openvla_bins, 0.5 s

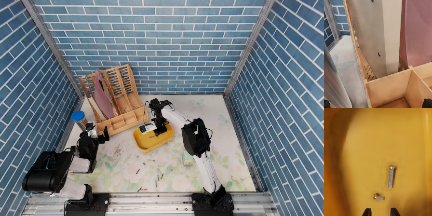R -36 156 957, -22 68 70, -37 -72 58, 22. L -382 124 908, -13 -62 77, 99 -8 11, 93. Camera 901, 1 -63 -77

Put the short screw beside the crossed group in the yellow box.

155 150 81 129 125 124 61 128 128 128 128 128 128 254
